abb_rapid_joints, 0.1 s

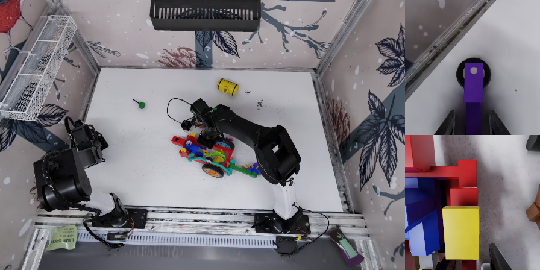R joints 43 118 89 -53 -3 -26, 305 -12 44, 7 15 -99, 93 -37 1, 34. L joints 26 89 27 15 -5 -8, 307 473 19, 57 40 -72, 58 -82 0, 37. Camera -100 -22 908, 45 3 -89, 4 -100 -1
T_ROB_R: MoveAbsJ [42.6,117.8,89.4,-53.5,-3.0,-26.2], vmax, fine, tool0;
T_ROB_R: g_MoveTo 34.3;
T_ROB_L: MoveAbsJ [26.2,88.7,27.4,15.2,-5.4,-7.6], vmax, fine, tool0;
T_ROB_L: g_MoveTo 36.6;

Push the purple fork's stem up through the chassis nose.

T_ROB_R: MoveAbsJ [42.9,118.0,88.7,-53.0,-3.1,-25.9], vmax, fine, tool0;
T_ROB_R: g_MoveTo 35.2;
T_ROB_L: MoveAbsJ [26.4,88.8,27.1,15.4,-4.5,-7.4], vmax, fine, tool0;
T_ROB_L: g_MoveTo 37.0;
